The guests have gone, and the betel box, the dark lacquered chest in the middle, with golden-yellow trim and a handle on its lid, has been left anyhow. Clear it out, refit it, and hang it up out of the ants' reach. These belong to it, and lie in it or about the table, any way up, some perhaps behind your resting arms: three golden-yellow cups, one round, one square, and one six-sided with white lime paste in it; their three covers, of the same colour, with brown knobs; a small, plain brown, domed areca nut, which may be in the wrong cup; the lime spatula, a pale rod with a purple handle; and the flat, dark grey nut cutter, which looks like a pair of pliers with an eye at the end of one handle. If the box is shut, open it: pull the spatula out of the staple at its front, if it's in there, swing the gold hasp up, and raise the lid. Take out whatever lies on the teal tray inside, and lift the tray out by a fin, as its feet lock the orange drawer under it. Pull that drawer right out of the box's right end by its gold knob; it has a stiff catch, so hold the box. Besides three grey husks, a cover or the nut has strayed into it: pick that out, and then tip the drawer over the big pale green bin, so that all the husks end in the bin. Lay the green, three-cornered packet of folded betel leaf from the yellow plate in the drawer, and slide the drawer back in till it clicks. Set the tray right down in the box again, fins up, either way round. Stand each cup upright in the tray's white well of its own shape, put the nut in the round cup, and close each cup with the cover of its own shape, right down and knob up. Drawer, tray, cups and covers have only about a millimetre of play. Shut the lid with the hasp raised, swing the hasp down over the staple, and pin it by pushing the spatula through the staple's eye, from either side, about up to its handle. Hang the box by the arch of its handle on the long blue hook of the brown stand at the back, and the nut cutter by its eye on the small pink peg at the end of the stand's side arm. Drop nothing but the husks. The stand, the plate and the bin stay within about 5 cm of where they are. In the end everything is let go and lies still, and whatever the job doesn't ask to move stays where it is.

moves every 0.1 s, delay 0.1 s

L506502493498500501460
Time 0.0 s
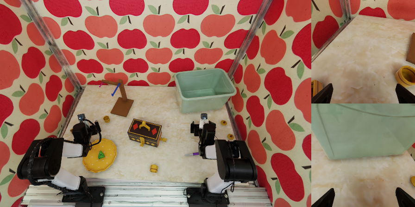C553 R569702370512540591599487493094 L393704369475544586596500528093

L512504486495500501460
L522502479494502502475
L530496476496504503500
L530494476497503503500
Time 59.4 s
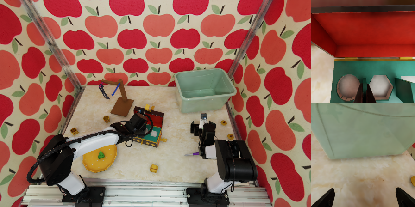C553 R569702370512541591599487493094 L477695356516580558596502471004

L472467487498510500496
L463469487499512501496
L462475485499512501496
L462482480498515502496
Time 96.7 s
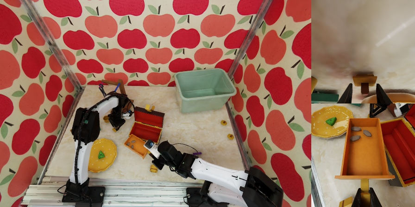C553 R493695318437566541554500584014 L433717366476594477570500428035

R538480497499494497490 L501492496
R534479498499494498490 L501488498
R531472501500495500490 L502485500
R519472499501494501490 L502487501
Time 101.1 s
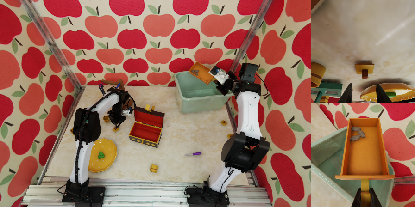C553 R580639400473553581564447556014 L434711367476594476570500428035

R519478523509503493490
R518477522511503491490
R518474523513503490490
R515473519516503486490
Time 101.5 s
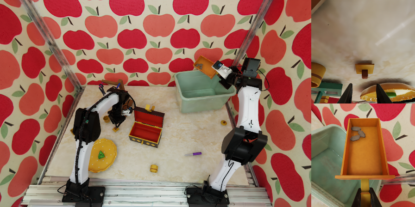C553 R585636407479549585561439550014 L434711367476594477570500428035

R512474514519503483490
R508477507521502481490
R503476500522502479490
R500463496525502478490
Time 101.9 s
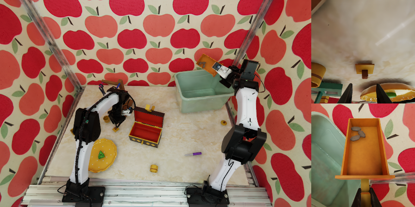C553 R590640411487544589554428543014 L434711367476594477570500428035

R496451495528501476490
R495448495529500476490
R495452494529501476490
R496462495523500482490
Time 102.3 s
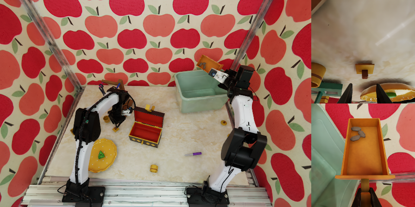C553 R589639410495531595538412530014 L434711367476594477570500428035

R495468495518500487490
R495469495514499491490
R494471493511499493490
R493473492510499494490
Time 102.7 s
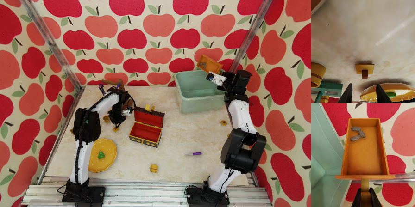C553 R589640411497522598527406522014 L434711367476594477570500428035

R492475491509499495490
R492476492509499495490
R493475493508499496490
R494472493508499497490
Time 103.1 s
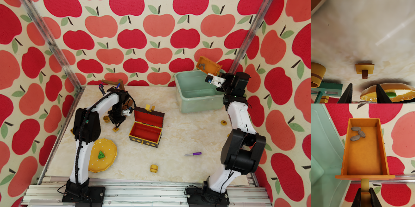C553 R588641410497521598524405521014 L434711367476594477570500428035

R495471493508500498490
R495472493507500498490
R495472493507500498490
R495472493507499499490
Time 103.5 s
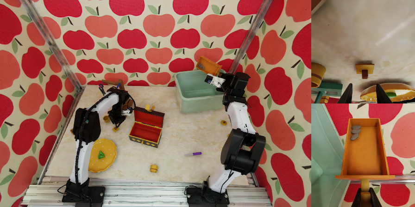C553 R588640410498520598523405520014 L434711367476594477570500428035

R495475494506499499490
R497483496504499499490
R498493500
R499501502
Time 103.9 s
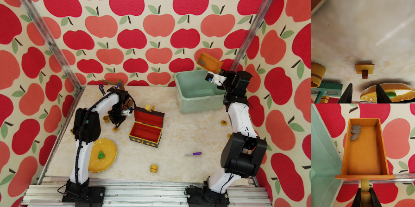C553 R587633408498514599521403514014 L434711367476594477570500428035

R499502502
R500502502
R500502502
R500502502
R500502502
R500502502
R500502502
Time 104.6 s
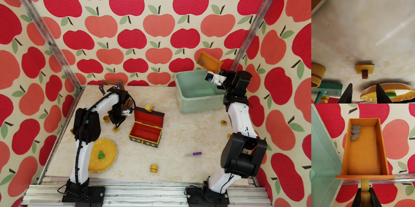C553 R587633408497513599521403514014 L434711367476594477570500428035

R501504502
R501505501
R501507501
R501507501
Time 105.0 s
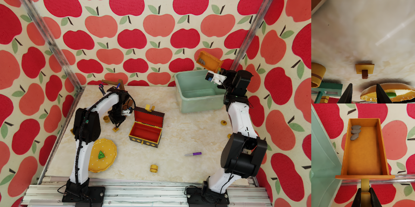C553 R587632408497513599521403513014 L434711367476594477570500428035

R501504501505501495490
R501500500511502488490
R500498499517502483490
R500495498520503479490
